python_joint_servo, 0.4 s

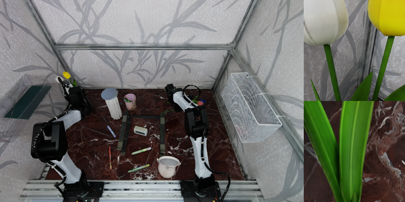R joints 15 135 113 -58 29 85, 496 -259 60, 26 -43 -86, -94 -31 -14, 2. L joints 6 102 64 32 -34 -10, 505 448 242, 77 63 -13, 64 -76 10, 26. Camera -119 -54 885, 64 0 -77, 0 -100 0
right.servo_j([0.256, 2.350, 1.972, -1.018, 0.505, 1.481])
right.gripper.move(0.002)
left.servo_j([0.106, 1.786, 1.108, 0.552, -0.591, -0.179])
left.gripper.move(0.026)

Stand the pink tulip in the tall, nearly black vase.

right.servo_j([0.402, 2.204, 2.083, -0.819, 0.397, 1.063])
right.gripper.move(0.000)
left.servo_j([-0.009, 1.412, 0.991, 0.235, -0.353, -0.225])
left.gripper.move(0.031)
